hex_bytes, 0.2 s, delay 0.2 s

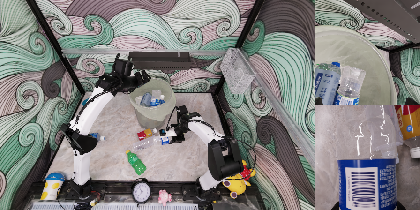R 75 776 393, -48 88 0, -22 -12 97, 55. L -79 512 601, 47 55 69, 78 -62 -3, 93. Camera 879, 0 76 64, 100 0 0

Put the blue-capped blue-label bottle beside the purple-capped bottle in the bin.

8D182174E7E885F8C87F37F96CD768911820737028
